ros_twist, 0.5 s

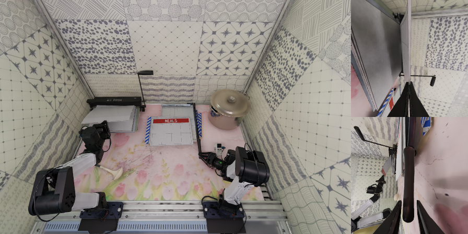R 273 -220 43, 56 79 -26, -1 -31 -95, 32. L 412 351 187, 97 12 -19, 19 2 98, 2. Camera -121 -52 888, 64 -1 -77, 0 -100 1

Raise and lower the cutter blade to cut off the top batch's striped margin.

right_twist: {linear: {x: 0.000, y: 0.000, z: 0.000}, angular: {x: 0.00, y: 0.00, z: 0.00}}
right_gripper: {position: 0.032}
left_twist: {linear: {x: -0.007, y: 0.014, z: -0.090}, angular: {x: -0.01, y: 0.04, z: 0.00}}
left_gripper: {position: 0.000}
